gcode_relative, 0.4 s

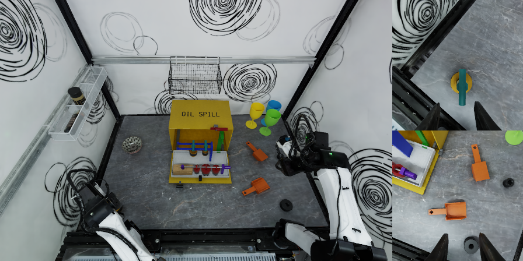R 244 -313 230, 43 17 -89, 35 -94 0, 40. L 116 421 131, 38 33 -86, 64 -77 -2, 42. Camera -119 63 901, 64 -2 -77, -1 -100 1

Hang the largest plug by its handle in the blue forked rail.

T1 G91 G1 X0.0 Y0.0 Z0.0 A0.0 B0.0 C0.0 S39.9
T2 G91 G1 X0.7 Y0.0 Z-0.3 A0.2 B0.3 C-0.6 S42.3
